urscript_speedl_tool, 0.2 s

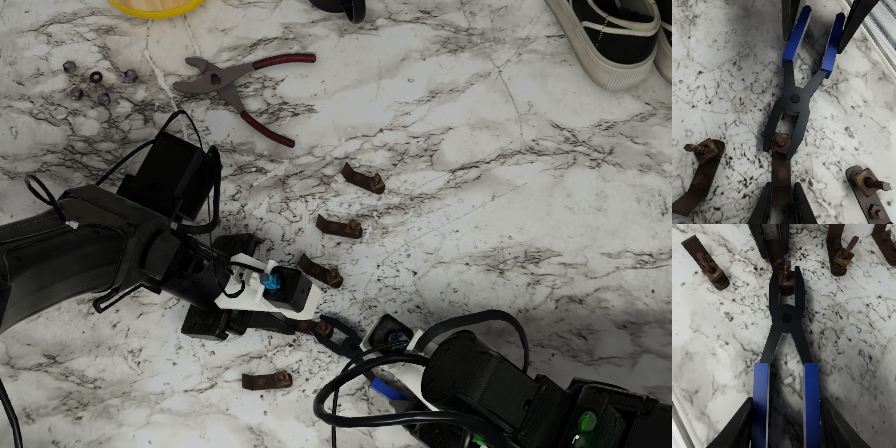R 64 831 141, -48 81 33, 56 0 83, 46. L -63 841 211, 70 68 -21, -30 1 -96, 14. Camera 858, -1 94 35, 100 1 0

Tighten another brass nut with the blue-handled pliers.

speedl(in_tool([-0.004, -0.034, -0.005, -0.26, -0.01, 0.36]), a=5) # right
rq_move(162) # right
speedl(in_tool([-0.003, 0.001, 0.001, 0.00, 0.00, 0.00]), a=5) # left
rq_move(255) # left
